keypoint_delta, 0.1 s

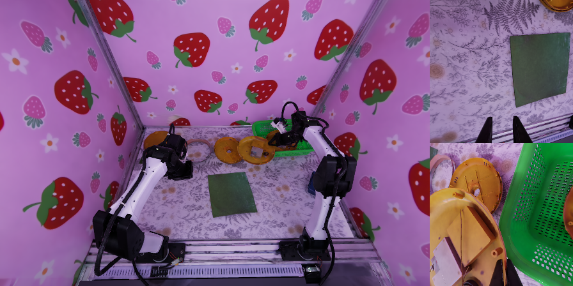R 298 714 595, -55 78 30, 82 43 38, 4. L -117 688 384, 28 94 19, 96 -29 1, 21. Camera 874, 0 77 64, 100 0 0

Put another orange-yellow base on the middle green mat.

R466508482495502476485498478 L500500500496501500504499500
